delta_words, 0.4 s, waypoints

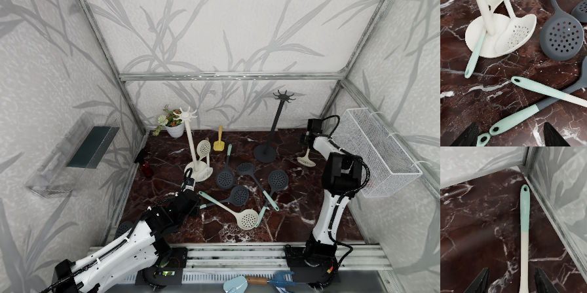R 498 773 682, 36 71 61, 90 -10 -42, 44. L -129 741 323, 14 70 70, 98 2 -21, 60. Camera 869, -1 77 64, 100 1 0

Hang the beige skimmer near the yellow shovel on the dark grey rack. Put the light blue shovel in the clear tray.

R right 13 down 16 near 10 tipnear 7 cw 5 tipleft 1 open 1 L right 35 down 9 near 130 tipnear 15 cw 16 tipleft 8 close 1
